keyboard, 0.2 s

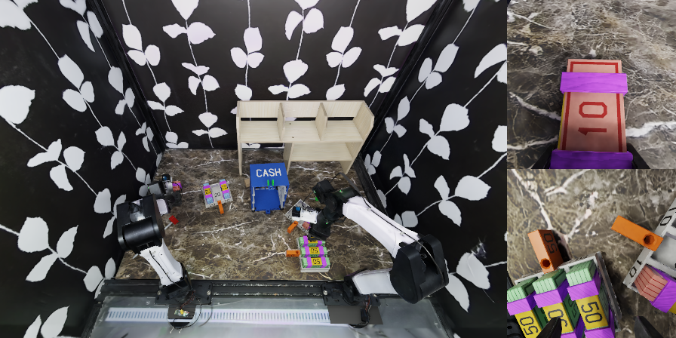R 235 783 330, -26 96 -6, 32 14 94, 61. L -383 863 544, -10 71 70, 99 1 13, 51. Camera 883, 1 77 64, 100 -1 0

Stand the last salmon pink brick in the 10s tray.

R> a5 r4 w3 k4 e8 L> d9 r20 s10 e3 j4 x16
